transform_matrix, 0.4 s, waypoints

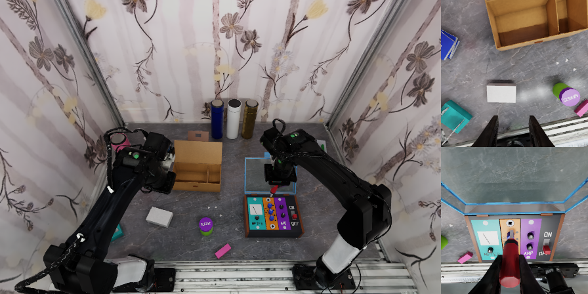R 273 -152 173, -1 0 -100, -4 -100 0, 20. L 250 238 211, 24 -6 -97, -26 -96 0, 35. Camera -116 62 882, 62 -2 -78, -1 -100 1
right matrix: 0.999 -0.037 -0.010 0.273 -0.037 -0.999 0.000 -0.152 -0.010 0.000 -1.000 0.173; gripper: 0.020
left matrix: 0.933 -0.263 0.244 0.250 -0.256 -0.965 -0.062 0.238 0.251 -0.004 -0.968 0.211; gripper: 0.035

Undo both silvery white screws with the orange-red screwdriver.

right matrix: 0.999 -0.036 -0.011 0.272 -0.036 -0.999 -0.002 -0.153 -0.011 0.003 -1.000 0.169; gripper: 0.007
left matrix: 0.933 -0.264 0.243 0.250 -0.256 -0.965 -0.062 0.238 0.251 -0.004 -0.968 0.211
